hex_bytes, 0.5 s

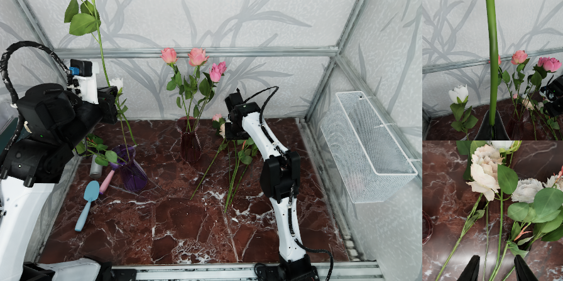R 101 752 629, -3 94 34, 100 1 5, 39. L -255 371 467, 24 13 96, 97 3 -25, 3. Camera 882, 0 78 63, 100 0 0

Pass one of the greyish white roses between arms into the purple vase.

8018108127F97FC7FE922800800800800800800FFF
